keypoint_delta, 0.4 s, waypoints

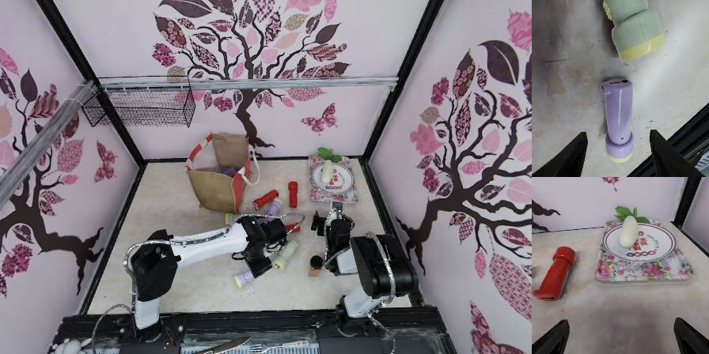R 236 824 493, 7 34 94, 100 3 -8, 93. L -43 832 303, 1 100 1, 51 0 -86, 60. Camera 913, -1 77 64, 100 1 0

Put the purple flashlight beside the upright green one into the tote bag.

R500500500 L499563498494501504498500496
